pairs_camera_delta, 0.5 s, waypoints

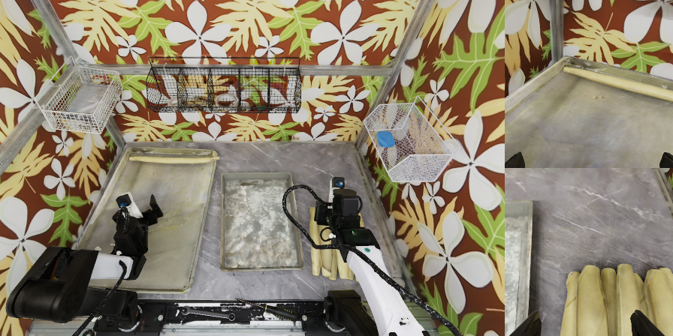R 251 125 818, 9 -19 98, 99 6 -8, 61. L -392 120 866, -30 -64 71, 94 -31 12, 94. Camera 881, 0 -63 -78

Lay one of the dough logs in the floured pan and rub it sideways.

R: position x=-3 y=+62 z=-28 rotation rx=-21.4 ry=-2.4 rz=+2.9 grip=-1
